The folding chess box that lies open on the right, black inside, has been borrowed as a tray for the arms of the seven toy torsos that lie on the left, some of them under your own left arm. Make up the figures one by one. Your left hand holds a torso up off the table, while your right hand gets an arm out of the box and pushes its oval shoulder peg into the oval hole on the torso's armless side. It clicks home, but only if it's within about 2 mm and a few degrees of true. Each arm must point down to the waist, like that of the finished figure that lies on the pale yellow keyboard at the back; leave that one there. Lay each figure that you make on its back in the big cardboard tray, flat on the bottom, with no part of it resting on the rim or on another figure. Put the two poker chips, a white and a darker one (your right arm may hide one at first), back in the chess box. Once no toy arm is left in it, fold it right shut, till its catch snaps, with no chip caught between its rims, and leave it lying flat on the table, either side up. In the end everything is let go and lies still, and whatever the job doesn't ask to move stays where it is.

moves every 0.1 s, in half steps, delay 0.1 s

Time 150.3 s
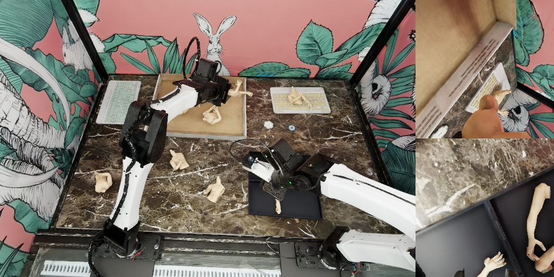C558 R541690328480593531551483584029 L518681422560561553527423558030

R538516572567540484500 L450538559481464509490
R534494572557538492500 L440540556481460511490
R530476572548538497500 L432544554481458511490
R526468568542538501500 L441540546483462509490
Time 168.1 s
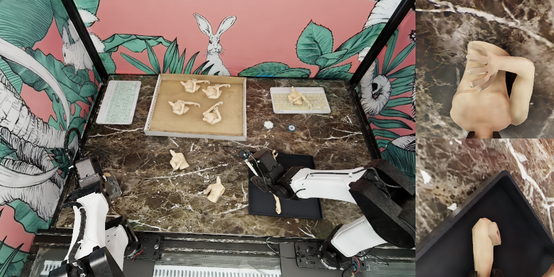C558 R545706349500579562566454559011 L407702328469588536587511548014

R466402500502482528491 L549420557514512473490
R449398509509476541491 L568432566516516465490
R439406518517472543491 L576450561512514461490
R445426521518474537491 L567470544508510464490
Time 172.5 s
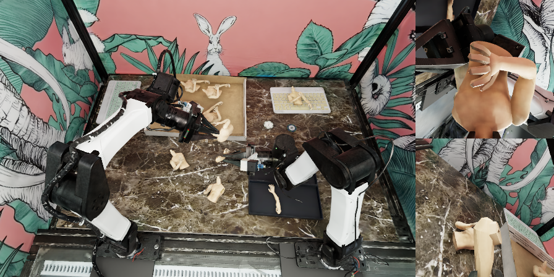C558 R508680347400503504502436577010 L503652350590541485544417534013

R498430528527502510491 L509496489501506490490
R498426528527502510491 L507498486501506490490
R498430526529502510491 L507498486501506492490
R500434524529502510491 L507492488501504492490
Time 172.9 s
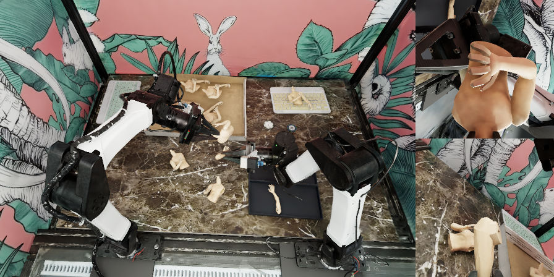C558 R507678348400503504501436577010 L503653350590541485544417534013

R501442520527502510491 L507488490503504490490
R501442520527504510491 L507488490503504490490
R501442520527504510491 L505488490503504490490
R501442520527504510491 L505486490502504492490
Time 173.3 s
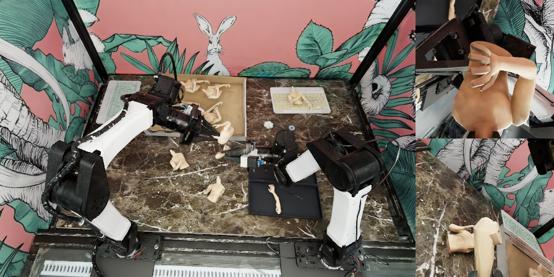C558 R507678349400503504501436577010 L503653349590540484543417534013

R501448518526504508491 L502486494502504494490
R501462512520502505491 L502490496
R502480506512502503491 L502496498
R500496502
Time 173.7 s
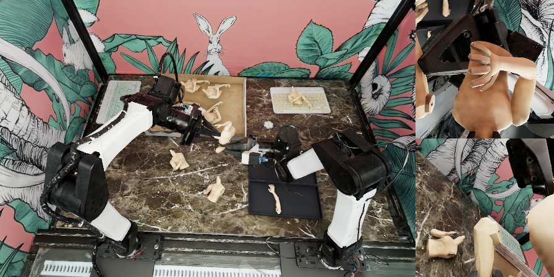C558 R507671351400499505504428570010 L504652348591538483541415533013

hold
hold
hold
hold
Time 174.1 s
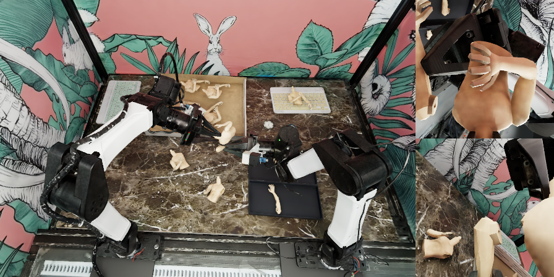C558 R507670351400498505505427568010 L504652348591538483541415533013

L498502498501504508490
L496506494503508516490
L496514494503506516490
L492532496499504514490
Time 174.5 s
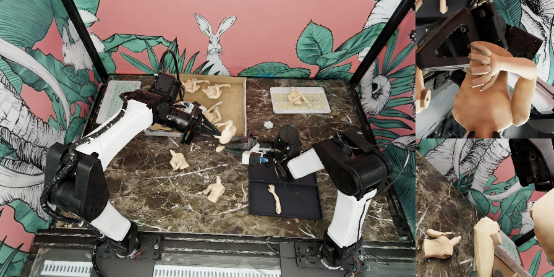C558 R507670351400498505505427568010 L504649347590539481543414529013

L490542497493500514490
L490546499493498512490
L490550499493498512490
L490550499493496512490
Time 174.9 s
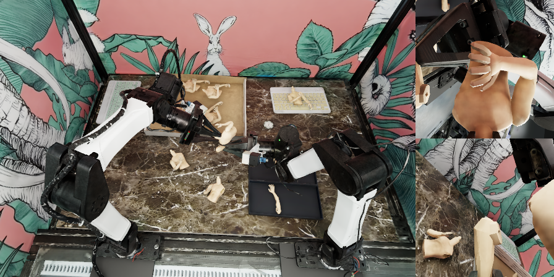C558 R507670351400498505505427568010 L504650346589540480545415527013

L492540503493496510490
L494532506496496508490
L496526508498496508490
L496526508498496508490
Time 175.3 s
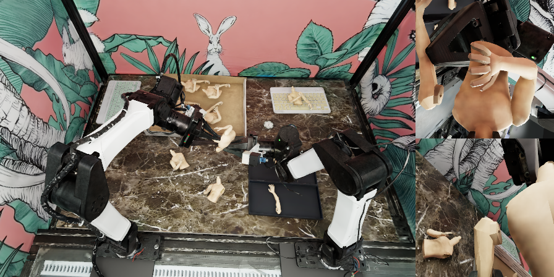C558 R507670351400498505505427568010 L503652345589541479546416528013

L496528508498496508490
L496524506496498508490
L498518504496498506490
L498514502496498504490
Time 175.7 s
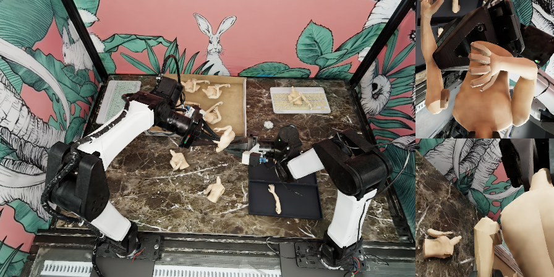C558 R507671351400498505505427568010 L503654346588543480547416528013

L498510500
L498506498
L498504496
L498504496
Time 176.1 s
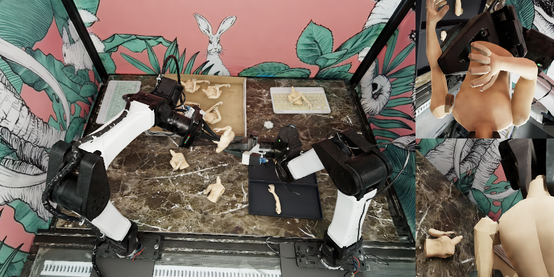C558 R508671351400499505505427569010 L503655346588544481547417528013

L498502496
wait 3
R502494504502502502491 L498510498496500506490
R503488508506506502491 L494520498493498510490
R505470516512510507491 L488536495489496515490
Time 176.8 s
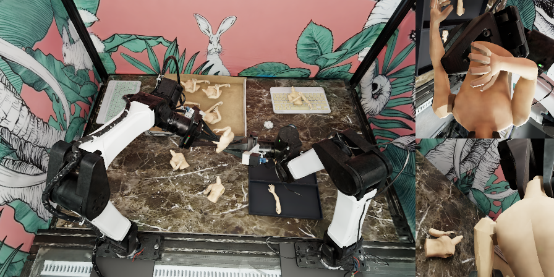C558 R508671351400499505505428569010 L503655346588544481548417530013

R506448524519512511491 L483548491485494523490
R510430533527518516491 L475562486478494531490
R514410539535522520491 L469576480474492536490
R517392545541526525491 L462586474467492542490
R521372551548530527491 L454600465463490550490
R519382545547526525491 L454606459459492554490
R516392537547522523491 L453612451456492555490
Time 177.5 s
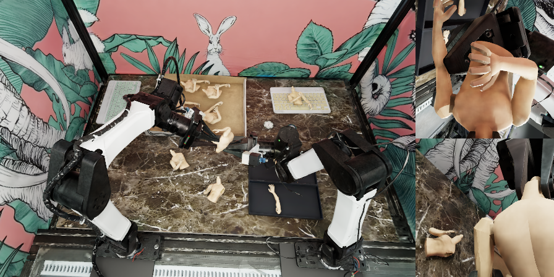C558 R508671351400499506505428569010 L503656346588544480548418531013

R514404539539522522491 L451620455458492559490
R513414541531522520491 L450628459462492564490
R517408543531524522491 L454616463468494558490
R519400545531524524491 L456610463474496557490
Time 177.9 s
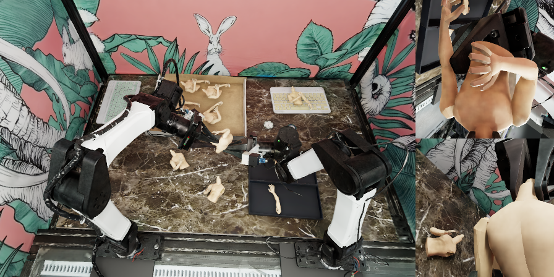C558 R507672351400499506504428569010 L502657346587544480549419533013

R519390543537522524491 L456600459473496552490
R522382539545522525491 L459594455469496550490
R518400535539518520491 L466580464475496543490
R512418529533516518491 L474564474482498535490
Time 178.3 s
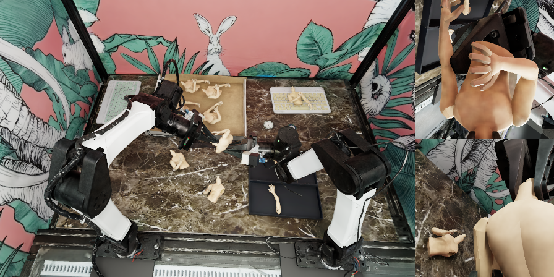C558 R507672351400499505504429570010 L502658346587544479549419533013

R510430525527512514491 L479550481486498527490
R509442521523512511491 L485540485491498521490
R507448518521510511491 L487532489493498520490
R507456516517508509491 L491524491495498516490
R505460514515508509491 L492518494497500512490
R505466512514506507491 L494514496499500510490
R503470510512506507491 L496508498501500508490
R503476508510504505491 L498504500504500506490
R504480506508504504491 L500498502506500504490
R502482504508502502491 L500496504508500502490
R502482504508502502491 L500496504508500502490
R502482504508502502491 L500496504508500502490
R502482504508502502491 L500496502506500502490
R504482504508502502491 L500498502506500502490
R502482504508502502491 L500498502506500502490
R502482504508502502491 L500496502506500502490
R502484504506502502491 L500496502506500502490
R502482504506502504491 L500496502506500502490
R502484504506502504491
R502488504
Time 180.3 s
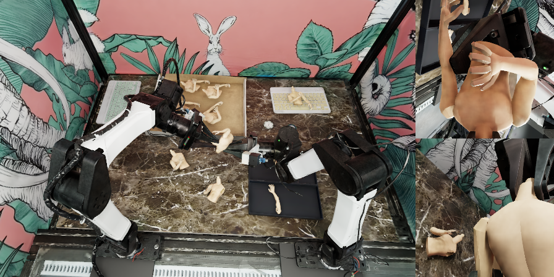C558 R508671351400499506505428569010 L502657346587545480549419532013

R502490502
R500492502
R500492502
R500494502 L498504500
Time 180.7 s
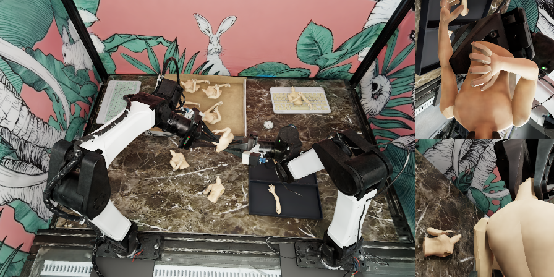C558 R508671351400498506505427568010 L502656346587545480549418531013

R500496500 L498506500
R500496500 L498506500
L498506500
L498508500
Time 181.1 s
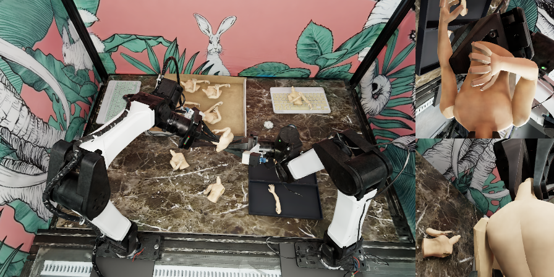C558 R508670351400498506506427568010 L502656346587545480549418530013

R500498500500500500514 L500504500
R500500498500500500512 L500502500
R500500498502500500510
L500506494
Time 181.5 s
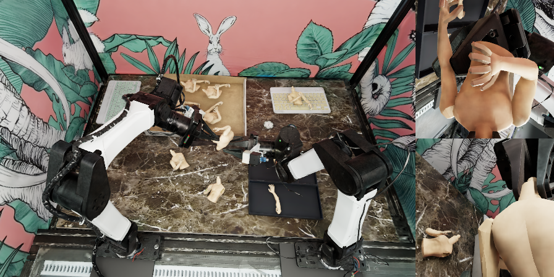C558 R508670351400498507506428569021 L503655347588544482548417528013

L500506494
L500506494
L500506496
L500506496
L500506496
L500506496
L500506496
